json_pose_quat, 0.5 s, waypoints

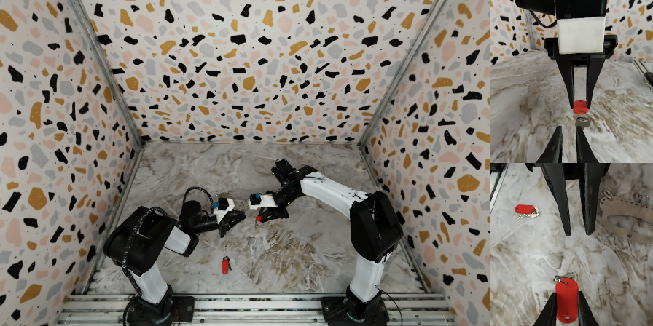R 273 -21 102, -21 58 -78, 97 22 -10, 21. L 269 54 122, 27 -96 -10, -96 -28 5, 14. Camera -121 57 875, 64 -1 -76, 0 -100 2
{"right": {"position": [0.273, -0.021, 0.102], "rotation": [0.283, -0.603, -0.727, -0.165], "gripper": 0.021}, "left": {"position": [0.269, 0.054, 0.122], "rotation": [0.418, 0.605, -0.430, 0.524], "gripper": 0.014}}

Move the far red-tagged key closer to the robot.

{"right": {"position": [0.280, -0.009, 0.132], "rotation": [0.300, -0.573, -0.730, -0.220], "gripper": 0.014}, "left": {"position": [0.268, 0.053, 0.129], "rotation": [0.422, 0.582, -0.448, 0.531], "gripper": 0.013}}
